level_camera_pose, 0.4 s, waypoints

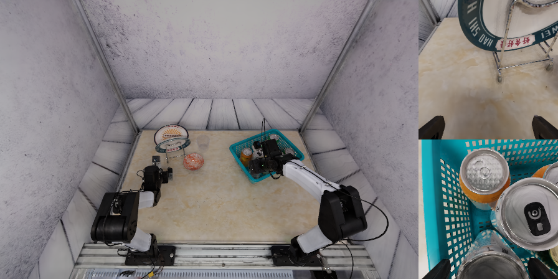R 242 767 503, -15 85 51, 96 0 29, 76. L -270 816 510, -9 48 87, 100 6 7, 88. Camera 898, 0 75 66, 100 1 0
R560692376485585551596500529076 L432704378491548587600506507088

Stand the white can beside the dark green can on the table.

R560692376485584552596500529075
